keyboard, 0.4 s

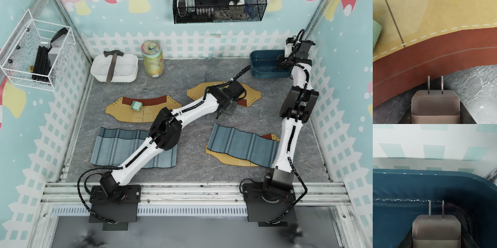R 491 857 848, -2 65 76, 100 0 3, 40. L 173 884 576, 22 87 45, 90 0 -43, 40. Camera 902, -2 88 48, 100 2 0

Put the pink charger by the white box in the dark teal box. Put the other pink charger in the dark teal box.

R> d1 f1 s1 z14 L> z26
